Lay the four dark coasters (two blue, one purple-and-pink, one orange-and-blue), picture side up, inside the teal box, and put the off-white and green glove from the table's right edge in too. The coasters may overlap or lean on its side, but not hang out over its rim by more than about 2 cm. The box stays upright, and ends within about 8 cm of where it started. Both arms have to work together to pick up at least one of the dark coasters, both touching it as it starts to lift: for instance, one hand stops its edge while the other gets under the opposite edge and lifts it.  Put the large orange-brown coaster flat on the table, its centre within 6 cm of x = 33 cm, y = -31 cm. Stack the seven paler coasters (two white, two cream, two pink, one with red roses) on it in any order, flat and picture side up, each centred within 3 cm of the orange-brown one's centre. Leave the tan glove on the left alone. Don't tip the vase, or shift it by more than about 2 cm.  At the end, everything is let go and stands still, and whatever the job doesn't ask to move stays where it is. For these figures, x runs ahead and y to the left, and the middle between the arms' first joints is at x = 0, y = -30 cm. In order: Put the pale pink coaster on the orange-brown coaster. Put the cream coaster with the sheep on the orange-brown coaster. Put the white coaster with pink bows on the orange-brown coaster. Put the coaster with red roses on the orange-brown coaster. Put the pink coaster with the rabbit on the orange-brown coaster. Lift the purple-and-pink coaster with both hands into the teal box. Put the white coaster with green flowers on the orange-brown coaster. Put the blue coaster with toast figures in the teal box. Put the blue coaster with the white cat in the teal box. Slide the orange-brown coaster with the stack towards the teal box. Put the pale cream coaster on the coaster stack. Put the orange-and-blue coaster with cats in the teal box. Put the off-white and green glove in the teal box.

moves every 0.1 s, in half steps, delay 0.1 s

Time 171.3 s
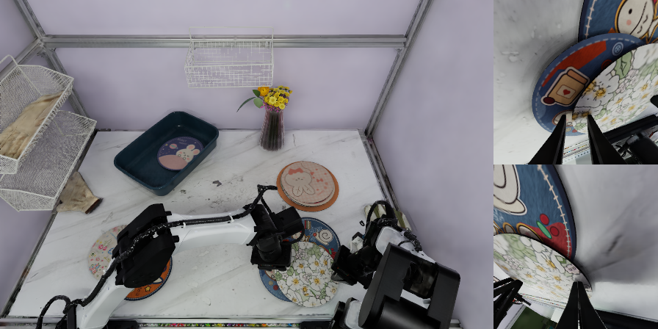C550 R558701322462592502580534450000 L520700327525596492595474484027

R505506494 L558472513504502463500
R503504493 L549464515502502454500
R503502493 L548452513500502444500
R500502493497498500500 L548440513501502438500
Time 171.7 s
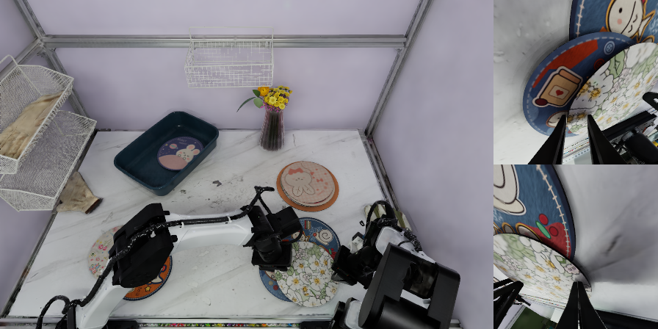C550 R558701322462593502580534450000 L521700326536593489592463485028

R498498494 L546430514501500438500
R495496493 L546420514501500438500
R492494496498500504500 L544408518503500437500
R492492496 L546396524503498434500
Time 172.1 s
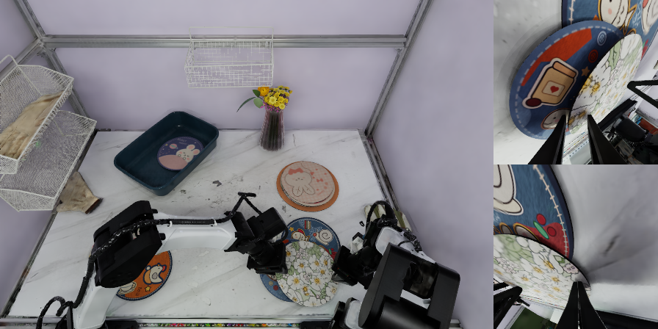C550 R558701322463593501580533450000 L522699323553583484583445488028

R492492496 L547384533505496431500
R492490496 L551374538507496429500
R492490496 L553368538509494428500
R492488496 L554378536509494433500
